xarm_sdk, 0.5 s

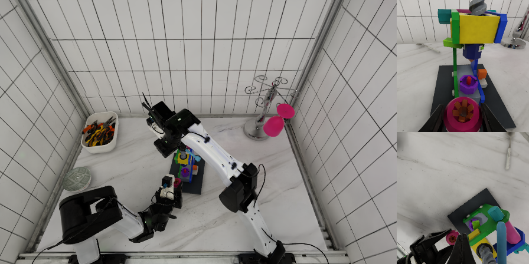R 353 60 235, 29 30 -91, 71 -70 0, 0. L 277 33 93, 94 -26 -22, -25 -97 5, 41. Camera -126 -65 893, 65 0 -76, 0 -100 -1
right.set_servo_cartesian([353.5, 60.1, 234.6, 180.0, -24.9, 45.6])
right.set_gripper_position(0)
left.set_servo_cartesian([277.3, 32.6, 92.9, 166.2, -77.2, -1.1])
left.set_gripper_position(374)

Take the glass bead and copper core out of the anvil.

right.set_servo_cartesian([353.5, 60.2, 234.9, 180.0, -24.9, 45.6])
left.set_servo_cartesian([254.5, 86.3, 64.9, 153.5, -60.3, 24.8])
left.set_gripper_position(0)
